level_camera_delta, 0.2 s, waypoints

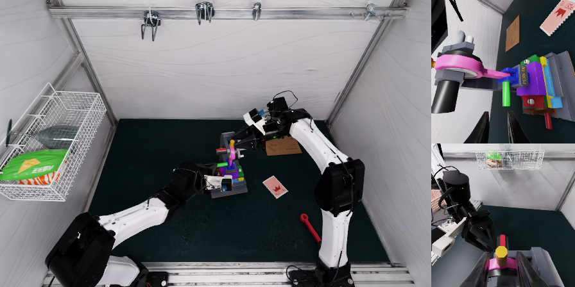R 77 594 505, -96 20 -19, -20 0 98, 32. L 4 694 457, 57 35 74, 9 87 -48, 25. Camera 877, 1 77 64, 100 -1 0

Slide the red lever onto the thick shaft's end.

R534496498496502498501 L478490469489502503506
